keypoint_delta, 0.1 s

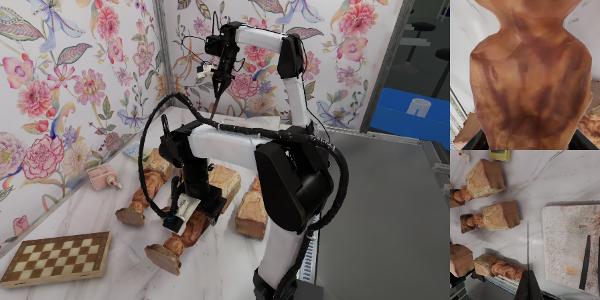R -35 438 962, -29 88 -38, 39 47 79, 2. L -71 540 448, 1 100 -2, -87 2 49, 77. Camera 675, -1 59 80, 100 1 0

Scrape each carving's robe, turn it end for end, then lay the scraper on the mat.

R500500500502502503498498496 L505497514542498494452501509
